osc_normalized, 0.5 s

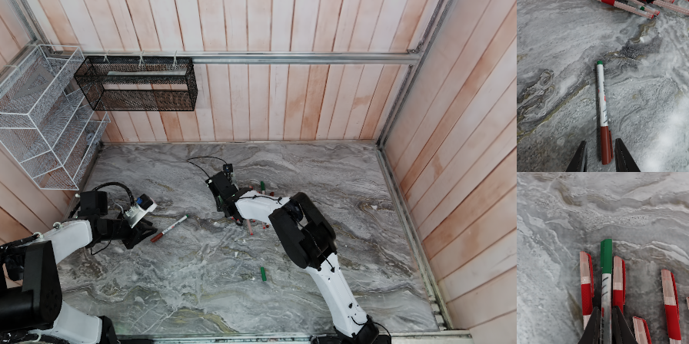R 470 17 23, 68 6 -73, 11 -99 3, 12. L 329 258 62, 44 -54 -72, -76 -65 2, 26. Camera -129 -61 878, 64 -1 -77, -2 -100 0

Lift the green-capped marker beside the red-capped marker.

[0.001, 0.000, 0.002, 0.000, 0.000, 0.000, 0.74, 0.002, 0.000, 0.001, 0.000, 0.000, 0.000, 0.44]
